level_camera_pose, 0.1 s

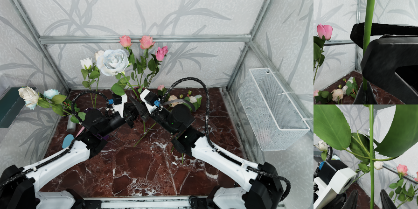R -78 451 410, -77 -27 58, 64 -27 72, 35. L -58 519 422, 84 -20 51, 50 -8 -86, 2. Camera 882, 0 78 63, 100 0 0
R480613352423473558564473572035 L485630355584480551550492414002

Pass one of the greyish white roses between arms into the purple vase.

R487614348423474559564474572040 L485630355584481550550492414000
